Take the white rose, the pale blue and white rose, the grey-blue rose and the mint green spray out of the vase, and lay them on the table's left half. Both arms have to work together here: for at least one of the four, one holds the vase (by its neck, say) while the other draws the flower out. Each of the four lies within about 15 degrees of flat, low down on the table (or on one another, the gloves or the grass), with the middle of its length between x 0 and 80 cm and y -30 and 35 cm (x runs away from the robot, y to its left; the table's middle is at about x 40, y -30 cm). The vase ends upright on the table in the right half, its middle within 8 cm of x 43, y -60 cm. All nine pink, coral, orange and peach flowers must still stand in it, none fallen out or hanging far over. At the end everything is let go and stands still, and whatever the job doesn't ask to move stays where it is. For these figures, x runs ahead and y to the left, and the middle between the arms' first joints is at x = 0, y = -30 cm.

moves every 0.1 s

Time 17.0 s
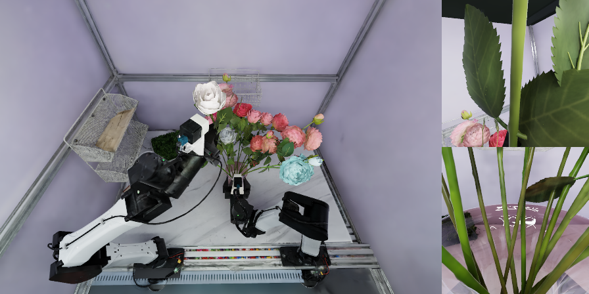C551 R516679352500500600600499500067 L499570327559464572580516442000

R503505501
R503505501 L494498490499503502500
R503505501 L487497479498504503500
R503505501 L472497466496507506500
R503505501 L458499460494507508500
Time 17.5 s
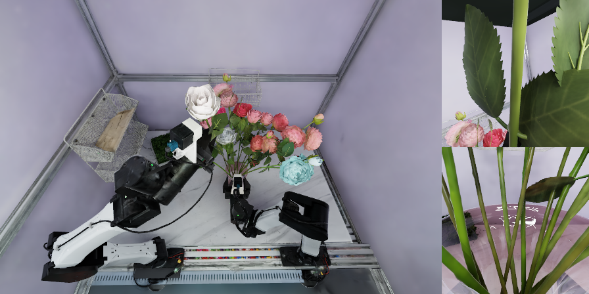C551 R516679352500500600600499500067 L496567319565465568575516436000

R503505501 L448509467490505511500
R503505501 L447522475488503513500
R503505501 L452541489483499516500
R503505501 L459555498479497518500
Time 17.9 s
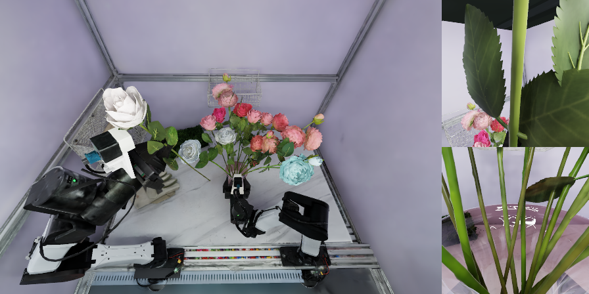C551 R516679352500500600600499500067 L474565308569470566571511431000

R503505501 L467565509473491518500
R503505501 L467568514469487515500
R503505501 L472565518468483509500
R503505501 L473561522468479504500
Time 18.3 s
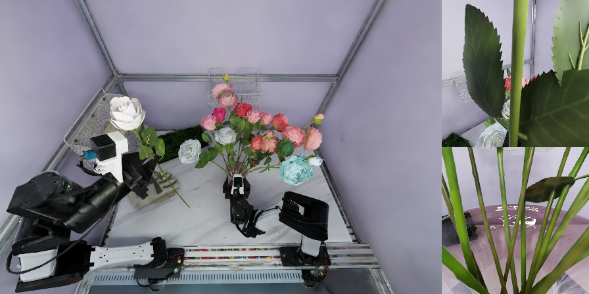C551 R516679352500500600600499500067 L464579311564495577577500436000

R503505501 L475556526469476501500
R503505501 L476550527470474498500
R503505501 L481549527470476497500
R503505501 L490551524470481495500
